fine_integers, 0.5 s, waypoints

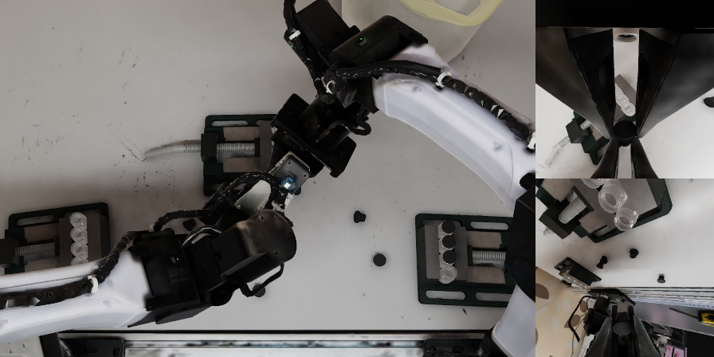R 234 -7 140, -28 51 -81, -56 -78 -29, 17. L 216 11 125, 75 -32 -58, -55 -78 -30, 10. Camera -34 3 878, 33 1 -94, 0 -100 -1
23409,-724,13966,-25402,6998,5920,1673,21573,1116,12545,25759,-10495,14418,1010

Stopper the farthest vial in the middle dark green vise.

23377,-744,13982,-25408,7011,5971,0,21478,1101,12524,25727,-10418,14419,2766
